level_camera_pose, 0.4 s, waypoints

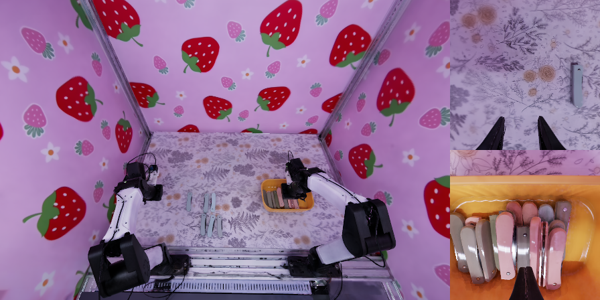R 302 821 386, 1 98 19, 100 -1 0, 0. L -312 769 368, 2 93 36, 100 -1 -2, 34. Camera 895, 0 78 63, 100 0 0
R575705346501598519600499500000 L422692342502593536600499498034

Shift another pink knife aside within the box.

R575713346501598518600499499000
